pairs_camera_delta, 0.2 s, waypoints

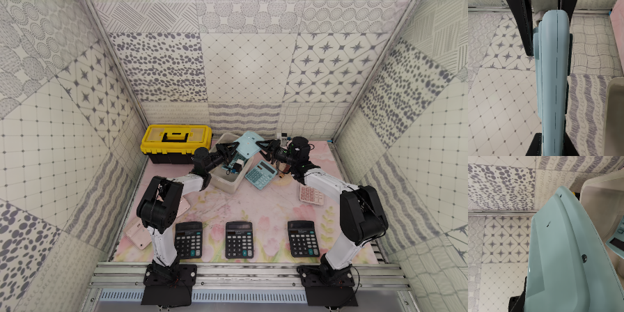R 111 -46 840, -81 -37 45, 12 65 75, 30. L 13 -47 860, 79 -53 30, 11 61 79, 17. Camera 883, 0 -64 -77

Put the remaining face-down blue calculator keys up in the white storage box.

R: position x=+0 y=+0 z=+0 grip=+24 | L: position x=+0 y=+1 z=-1 rotation rx=+0.1 ry=+0.0 rz=+0.0 grip=-17
